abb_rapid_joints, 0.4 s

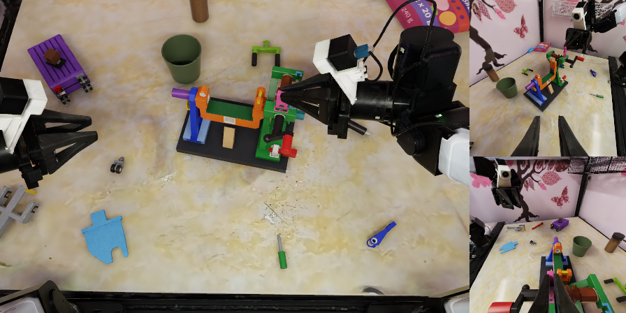R joints 14 85 48 13 -61 -21, 319 -66 217, 20 96 -20, 98 -21 0, 8. L joints 21 66 51 -56 72 68, 250 231 233, 45 -85 -30, -88 -47 1, 24. Camera -2 12 712, 41 1 -91, 1 -100 -1
T_ROB_R: MoveAbsJ [14.5,85.1,48.0,12.8,-61.2,-20.9], vmax, fine, tool0;
T_ROB_R: g_MoveTo 8.0;
T_ROB_L: MoveAbsJ [20.8,65.8,51.3,-55.7,72.0,68.4], vmax, fine, tool0;
T_ROB_L: g_MoveTo 23.6;

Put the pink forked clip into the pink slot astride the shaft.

T_ROB_R: MoveAbsJ [14.5,85.5,46.7,16.0,-61.2,-20.7], vmax, fine, tool0;
T_ROB_R: g_MoveTo 0.0;
T_ROB_L: g_MoveTo 22.7;
